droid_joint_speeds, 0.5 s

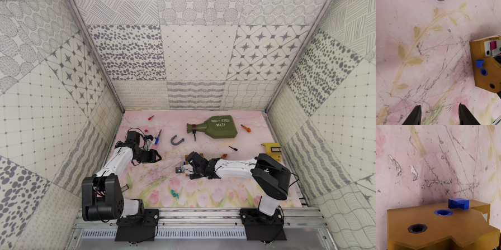R joints 59 103 57 -10 11 -44, 245 42 41, 44 36 -82, 87 5 49, 67. L joints 4 78 50 -47 31 7, 267 234 102, 24 -52 -82, -18 -85 49, 40. Camera -128 62 882, 63 0 -77, 0 -100 0

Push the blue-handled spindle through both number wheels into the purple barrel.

[0.08, -0.20, 0.04, -0.26, 0.03, 0.08, 0.26, -0.09, 0.29, 0.04, 0.48, -0.39, 0.02, 0.57]
